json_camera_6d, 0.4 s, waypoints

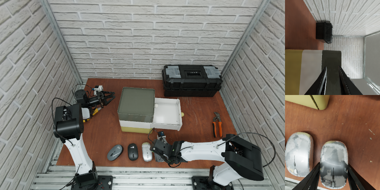R 109 335 839, -15 31 94, 97 -13 19, 56. L -186 3 898, 91 -31 28, 0 -66 -75, 30. Camera 880, 1 -64 -77
{"right": {"position": [0.109, 0.335, 0.839], "rotation": [-0.183, -0.941, 0.285, 0.972, -0.130, 0.195], "gripper": 0.056}, "left": {"position": [-0.186, 0.003, 0.898], "rotation": [-0.416, -0.682, 0.601, 0.002, -0.662, -0.750], "gripper": 0.030}}

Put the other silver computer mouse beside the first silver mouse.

{"right": {"position": [0.111, 0.333, 0.839], "rotation": [-0.177, -0.946, 0.273, 0.975, -0.129, 0.183], "gripper": 0.040}, "left": {"position": [-0.186, 0.003, 0.898], "rotation": [-0.417, -0.683, 0.600, 0.003, -0.661, -0.750], "gripper": 0.030}}
